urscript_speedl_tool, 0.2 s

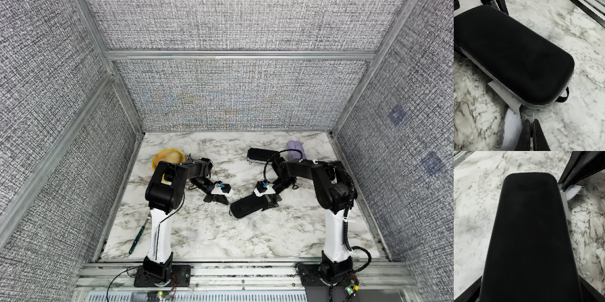R 146 866 416, -71 63 -33, -42 0 91, 82. L -5 864 410, 71 61 -36, -43 -3 -90, 4. Camera 887, 0 77 64, 100 0 0

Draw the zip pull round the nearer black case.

speedl(in_tool([-0.003, -0.002, 0.000, 0.00, 0.00, 0.00]), a=5) # right
rq_move(58) # right
speedl(in_tool([-0.002, 0.003, 0.001, 0.00, 0.00, 0.00]), a=5) # left
rq_move(255) # left
